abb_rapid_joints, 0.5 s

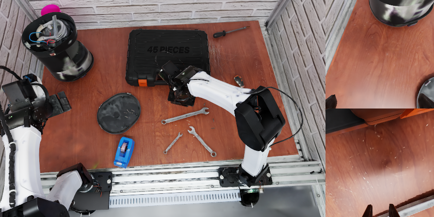R joints 39 112 81 -53 7 55, 309 -76 56, 14 -3 -99, -27 -96 -1, 19. L joints 21 61 48 -42 1 0, 269 404 165, 53 18 -83, 34 -94 1, 94. Camera -21 19 856, 35 -2 -94, -4 -100 1
T_ROB_R: MoveAbsJ [39.4,112.4,80.9,-52.8,6.7,54.9], vmax, fine, tool0;
T_ROB_R: g_MoveTo 18.5;
T_ROB_L: MoveAbsJ [21.4,61.4,48.4,-42.3,1.1,0.1], vmax, fine, tool0;
T_ROB_L: g_MoveTo 94.2;

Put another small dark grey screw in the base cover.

T_ROB_R: MoveAbsJ [23.8,105.1,68.1,-50.1,6.9,68.5], vmax, fine, tool0;
T_ROB_R: g_MoveTo 19.5;
